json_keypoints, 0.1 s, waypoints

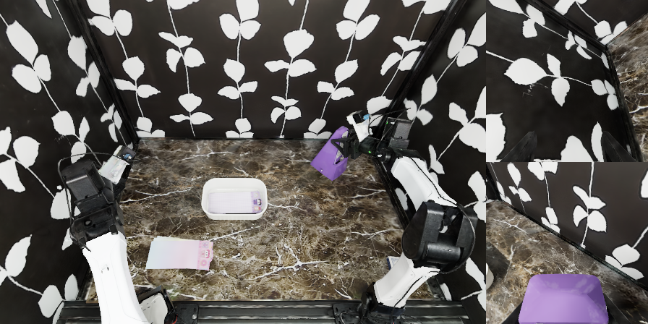R 502 -266 263, 71 60 -38, 65 -76 0, 56. L 296 464 340, 83 44 -34, -2 -58 -81, 60. Camera -119 87 878, 64 -2 -77, -1 -100 2
{"right": {"points": [417.2, -337.7, 308.1, 477.7, -237.0, 262.9, 526.7, -295.0, 262.8]}, "left": {"points": [196.6, 410.4, 380.2, 295.4, 440.3, 307.1, 296.9, 487.1, 372.0]}}

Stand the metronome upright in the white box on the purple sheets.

{"right": {"points": [405.1, -302.3, 345.0, 467.5, -208.9, 299.0, 493.7, -233.5, 298.7]}, "left": {"points": [195.8, 411.6, 379.9, 295.1, 440.3, 307.0, 297.1, 487.1, 371.9]}}
